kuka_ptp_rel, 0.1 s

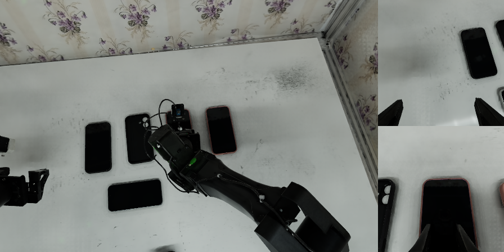R joints 40 127 81 -7 26 32, 448 -18 25, 71 2 -70, 0 -100 -4, 32. L joints 15 83 58 -32 14 21, 356 353 133, 58 -11 -81, -18 -98 0, 92. Camera 174 -15 761, 37 -5 -93, -13 -99 0

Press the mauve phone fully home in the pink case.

R: PTP_REL {A1 0.03, A2 -0.06, A3 -0.17, A4 0.71, A5 0.34, A6 0.00}
R: GRIP(31.6)
L: GRIP(92.6)
